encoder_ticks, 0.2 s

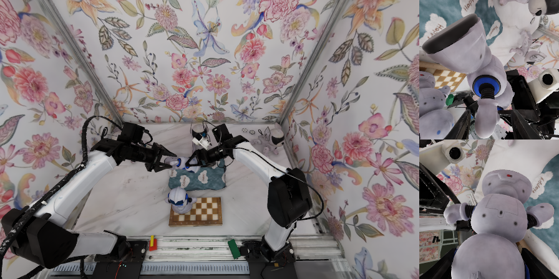R joints 28 104 84 -41 -58 13, 297 17 206, -17 87 -46, 43 -36 -83, 78. L joints -15 84 76 -53 42 -73, 296 105 239, 18 -74 -64, 65 -41 65, 49. Camera -52 -59 796, 64 0 -77, 0 -100 0
2368,3237,3007,1577,1389,2190,78,1876,3002,2910,1445,2530,1221,49

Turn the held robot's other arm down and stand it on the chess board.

2368,3237,3007,1577,1389,2190,37,1869,2997,2892,1460,2524,1216,48
